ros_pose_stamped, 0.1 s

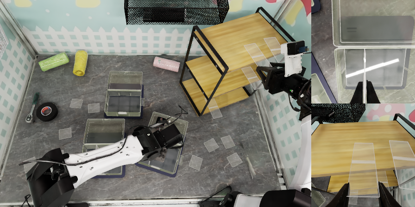R 402 -388 349, 86 29 -42, 31 -95 -1, 44. L 216 -32 81, 26 -8 -96, -32 -95 0, 7. Camera -5 -3 863, 47 -5 -88, -2 -100 4
right_pose: {position: {x: 0.4018, y: -0.3878, z: 0.3494}, orientation: {x: -0.832, y: -0.130, z: -0.532, w: 0.089}}
right_gripper: {position: 0.0436}
left_pose: {position: {x: 0.2158, y: -0.0318, z: 0.0814}, orientation: {x: 0.977, y: -0.161, z: 0.135, w: 0.020}}
left_gripper: {position: 0.0065}

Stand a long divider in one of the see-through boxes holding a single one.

right_pose: {position: {x: 0.4025, y: -0.3885, z: 0.3486}, orientation: {x: -0.832, y: -0.132, z: -0.532, w: 0.087}}
right_gripper: {position: 0.0000}
left_pose: {position: {x: 0.2154, y: -0.0320, z: 0.0737}, orientation: {x: 0.977, y: -0.161, z: 0.137, w: 0.022}}
left_gripper: {position: 0.0000}
